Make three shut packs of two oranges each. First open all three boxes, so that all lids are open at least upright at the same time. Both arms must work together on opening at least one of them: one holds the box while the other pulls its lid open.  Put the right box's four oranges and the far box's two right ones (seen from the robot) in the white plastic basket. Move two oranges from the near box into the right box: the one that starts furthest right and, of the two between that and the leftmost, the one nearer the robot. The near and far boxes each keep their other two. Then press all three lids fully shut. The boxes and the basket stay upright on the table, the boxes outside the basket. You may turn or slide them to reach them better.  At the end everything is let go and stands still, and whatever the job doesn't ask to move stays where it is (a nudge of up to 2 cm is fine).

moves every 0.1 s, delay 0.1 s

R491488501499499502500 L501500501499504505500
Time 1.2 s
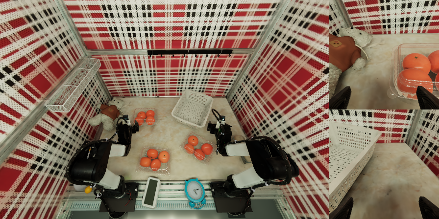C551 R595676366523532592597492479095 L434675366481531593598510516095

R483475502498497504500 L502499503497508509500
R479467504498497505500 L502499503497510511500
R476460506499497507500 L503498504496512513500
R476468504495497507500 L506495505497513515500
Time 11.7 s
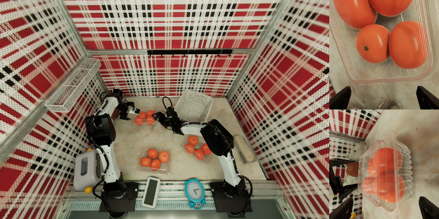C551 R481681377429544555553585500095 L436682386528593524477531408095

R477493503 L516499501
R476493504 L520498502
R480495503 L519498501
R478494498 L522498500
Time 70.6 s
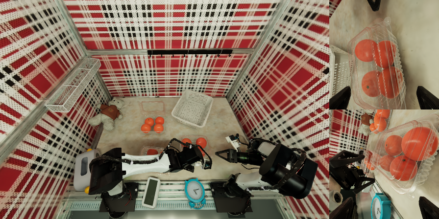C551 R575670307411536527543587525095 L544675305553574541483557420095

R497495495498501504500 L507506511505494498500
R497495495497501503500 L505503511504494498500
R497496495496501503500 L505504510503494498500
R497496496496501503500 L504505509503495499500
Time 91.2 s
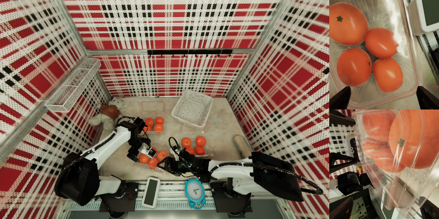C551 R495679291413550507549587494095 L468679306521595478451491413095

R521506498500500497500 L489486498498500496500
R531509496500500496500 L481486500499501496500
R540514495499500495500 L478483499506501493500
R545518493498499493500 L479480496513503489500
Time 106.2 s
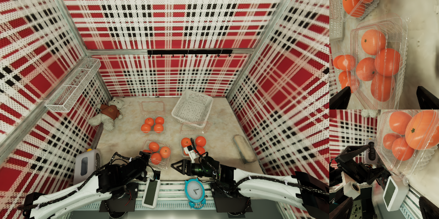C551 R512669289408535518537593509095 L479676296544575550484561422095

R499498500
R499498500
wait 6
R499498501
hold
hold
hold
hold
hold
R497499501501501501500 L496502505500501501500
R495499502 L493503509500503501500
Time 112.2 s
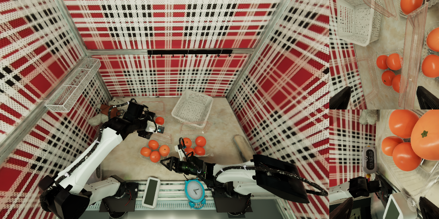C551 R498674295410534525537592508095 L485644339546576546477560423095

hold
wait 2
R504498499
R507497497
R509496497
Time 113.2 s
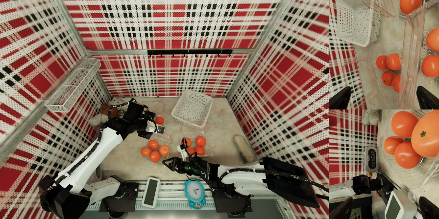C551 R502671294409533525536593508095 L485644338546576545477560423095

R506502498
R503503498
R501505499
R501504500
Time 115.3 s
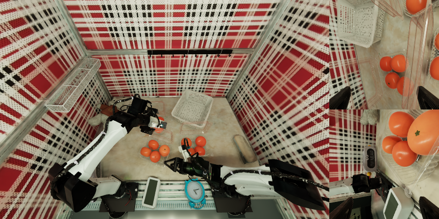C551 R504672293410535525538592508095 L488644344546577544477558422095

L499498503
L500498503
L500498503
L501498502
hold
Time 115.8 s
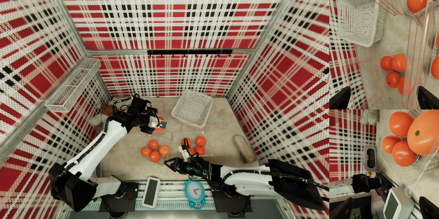C551 R504672293410535525538592508095 L488643345546577545477559423095

hold
hold
hold
L500493498
L499486497
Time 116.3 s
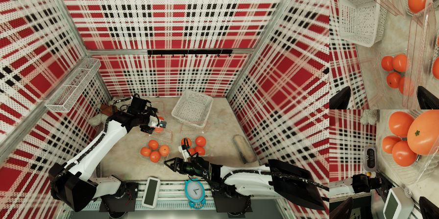C551 R504672293410535525538592508095 L488643345546576545477560423095

L496485490
L494490483
L492498479496500501500
L492498478497500501500
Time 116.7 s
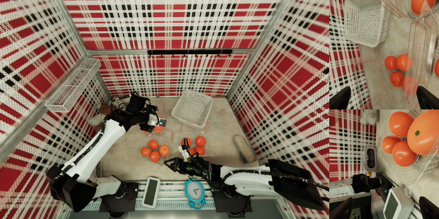C551 R504672293410535525538592508095 L488638345547575547477561424095

L492499478
L493502480
L493506480497500501500
L494509481496500501500
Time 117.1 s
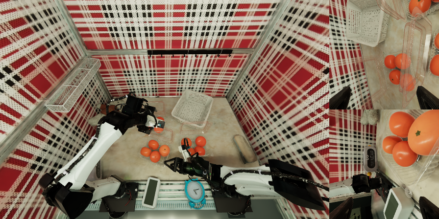C551 R504671293410534525537592508095 L486635342547574548478562425095

L494509481496500502500
L495507483496500501500
L495507485497499501500
L496508487496499501500
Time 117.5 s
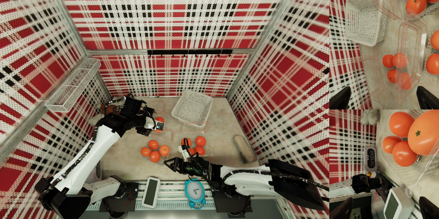C551 R504671293410534525537592508095 L485635339547574547478562425095

L497508489496499501500
L497508491496499501500
L498508491497499501500
L498507491497499501500
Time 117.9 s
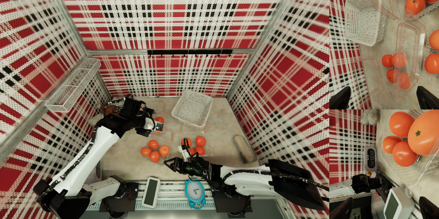C551 R504671293410534525537592508095 L484636338547574547478562425095

L498506492497500501500
L498503495
L498502498
L499502499
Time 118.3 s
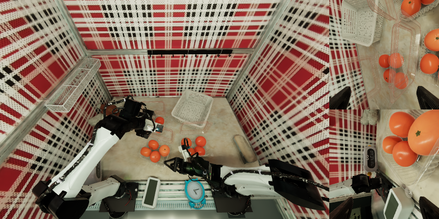C551 R504671293410534525537592508095 L484637336547576545478560423095

hold
hold
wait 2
L504503502500499503500
L507506502500499504500
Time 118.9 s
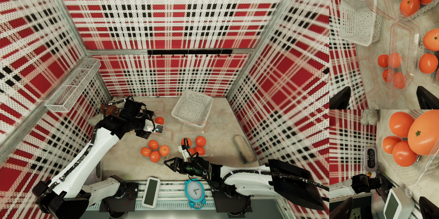C551 R504671293410534525537592508095 L484638336546576545477559423095

L508508503500499505500
L507510506500498506500
L506510508500498506500
L504507508500498504500
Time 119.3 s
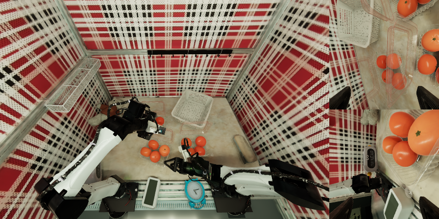C551 R504671293410534525537592508095 L487639335544578544474558423095

L504505507503496505500
L504504506506495506500
L506504506507495507500
L502504507505495505500
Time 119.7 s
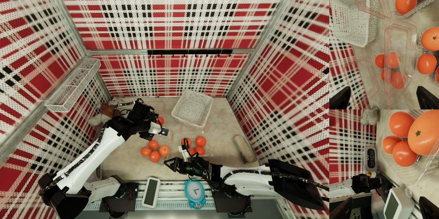C551 R504671293410534525537592508095 L488642335539580546472558423095

L499500509504495503500
L499499509503496501500
L500499508503497501500
L502499507
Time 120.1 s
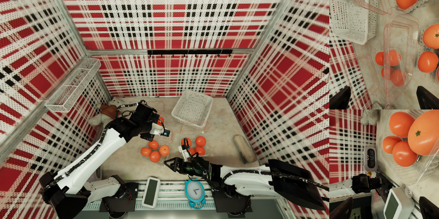C551 R504671293410534525537592508095 L488642335535580549472558424095

L502499506
L502500505
L502501504
L501501502
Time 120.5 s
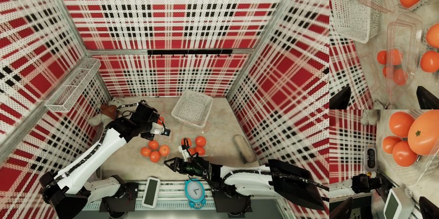C551 R504671293410534525537592508095 L488642336534579551473560425095

L501501501
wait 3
L501503503
L502506505
L502506505
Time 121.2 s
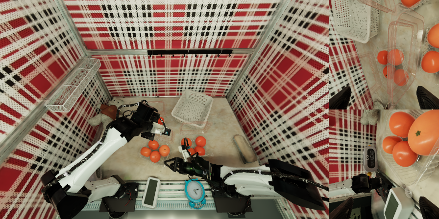C551 R504671293410534525537592508095 L489642337533579551473560425095

L502504506
L502501508
L503499509
L503496508
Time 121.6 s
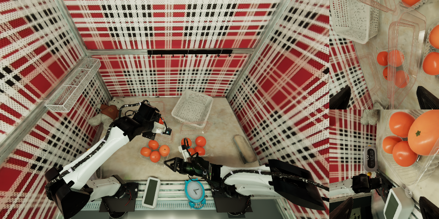C551 R504671293410534525537592508095 L490645338533580550473559424095

L503492509
L503489511502501498500
L502489509502501498500
L501491507
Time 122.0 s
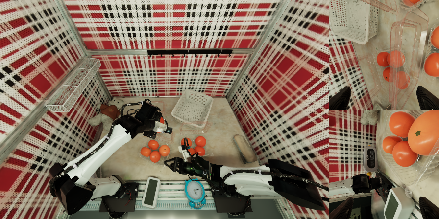C551 R504671293410534525537592508095 L490645340532580550473558423095

L501492503
L501492503
L501492503
L501492503
L500493502
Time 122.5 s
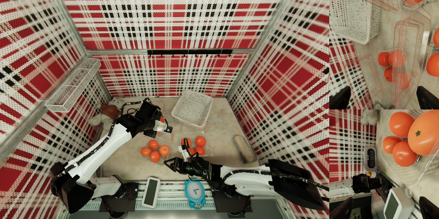C551 R504671293410534525537592508095 L491645341533580550473559424095

L500496501
hold
hold
hold
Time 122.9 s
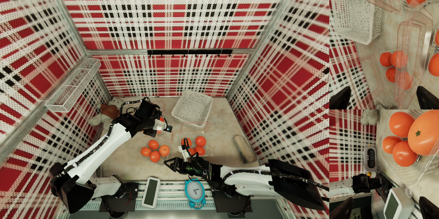C551 R504671293410534525537592508095 L491643342534579551473560425095

R510494503500501495494 L497498493
R520488506500502490494 L495497485
R528483509501502486493 L493485481
R532487508501502482500 L491475478
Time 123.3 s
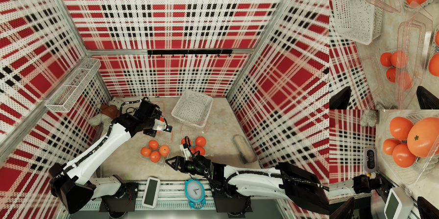C551 R507664296411535528539592509088 L490642341535579551473561425095

R536503506499501476495 L497470485497498499482
R539513503498501473500 L503469493495496497482
R539515502497501474495 L513481506490493494460
R537512501497500477500 L522498515484492493464
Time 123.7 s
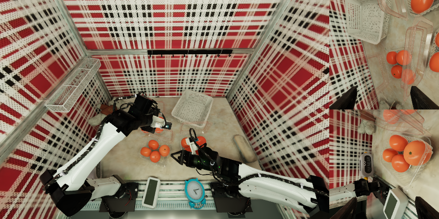C551 R515659300418547532552585509083 L491629340537576553477563426070

R531510500498500481500 L523509516482492493479
R531508500498500481500 L526511516481491490463
R532505501499500481500 L527507516481490488466
R527503501499500485500 L521503512485491489483
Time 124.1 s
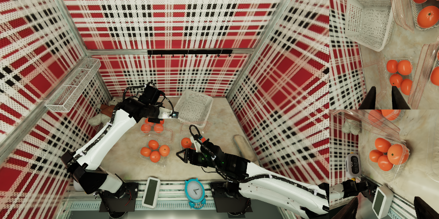C551 R523660302428561533566575507081 L500629347541580545487554417015

R529503502500500485500 L522506513483491488493
R532504502499500483500 L524511512480490487494
R536503505500501481500 L529513514477489485500
R537503506500500480500 L530518513475489485500
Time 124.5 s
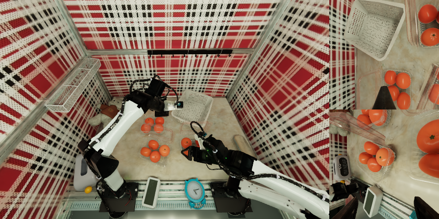C551 R531659304437570534576565506081 L508629355548579539501543410000

R537509506499500479500 L528522508473489486500
R538513506499501478500 L527522506473489486500
R538514506499501478500 L525523503473490486500
R537514507500501478500 L524525501472490486500
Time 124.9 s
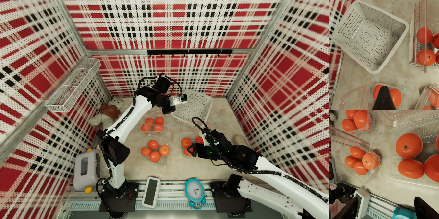C551 R540659308451579535586551504081 L517634360556579527515522404000

R536515508500501478500 L523527499472490487500
R535517509500500479500 L523527499472490487500
R533520510500501479500 L523528497473489487500
R532521511500501479500 L522529497473489487500
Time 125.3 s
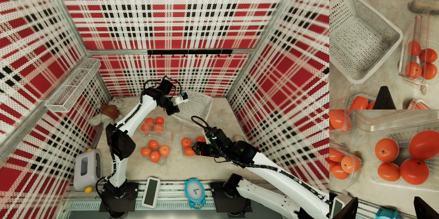C551 R550664312469588536595532502081 L525643361564576511527491404000

R528523510500500480500 L518531494475490489500
R525524509500501481500 L515531494477492491500
R522523507500501484500 L512528493480493493500
R518523506500501486500 L509519491486495495500
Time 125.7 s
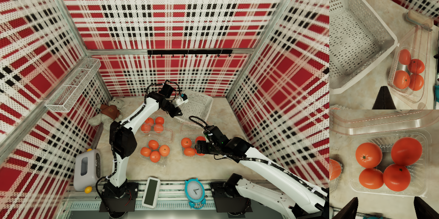C551 R555669316482591536598519502081 L529649360570571503533471410000

R516520505500501489500 L506513489491497497500
R513517504500501490500 L504508488495499498500
R512515503500502491500 L503502487497500498500
R511515503500502492500 L502496487
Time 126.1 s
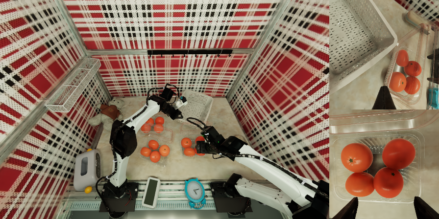C551 R558673318490593536599510502081 L529655359572570500536462415000

R511515502500501492500 L502492485
R511515501500501492500 L502489484
R511513500500501493500 L503489484
R510511499500502494500 L503490487
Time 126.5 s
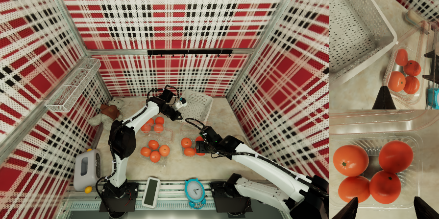C551 R559676319494593536600506502081 L529656357572569499537461415000

R509509498499501495500 L502492489
R508508497499501496500 L501494490
R508508496499501496500 L501495490
R508507496499502496500 L501494490
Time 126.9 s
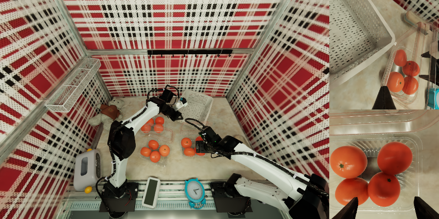C551 R559676320495593537600504502081 L530655356572569500536462415000

R509507496499502496500 L501494492
R507506496499501497500 L501495495
R505504497 L500498497
R503502498 L500502499
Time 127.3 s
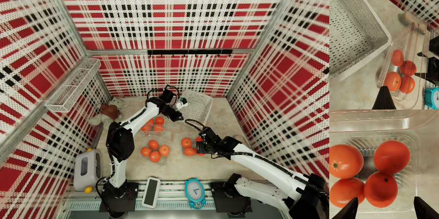C551 R560678319498593537600502502081 L530653354573568499535462415000

R502500499 L500503500
hold
hold
R495503497493501500500
R489507495487501500500
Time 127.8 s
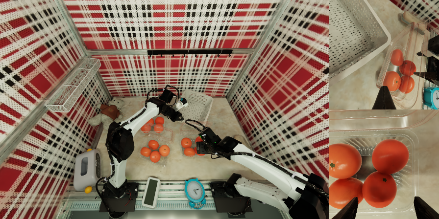C551 R561678319499593536600501501081 L530653354573568499535461415000

R488517496489500500500
R489523498493500503500
R491522499498500504500
R492521500499501504500
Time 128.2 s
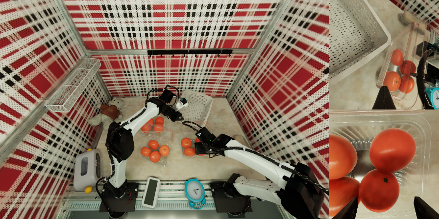C551 R560686317502596526600498501081 L530653354573568499535461415000

R491518502500500504500
R492517503500500504500
R493516502500500503500
R493515501
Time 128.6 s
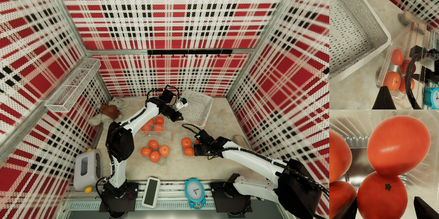C551 R560690317501596526600499501081 L530653354573568499535461415000

R493509501500500503494
R494505502500500503494
R494502502500501503487
R494502501500500502487
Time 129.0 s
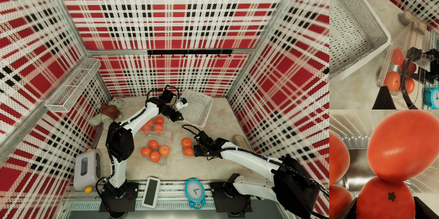C551 R560693318501596527600499501071 L530653354573568499535461415000

R494502499499500502487
R495502500499500502487
R496502500499500502487
R496501499499500502494
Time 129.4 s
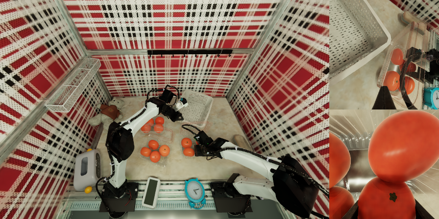C551 R559693318500596527600500500063 L530653354573568499535461415000

R497501499499500501494
R498501499499500501494
R498500499499500501504
hold
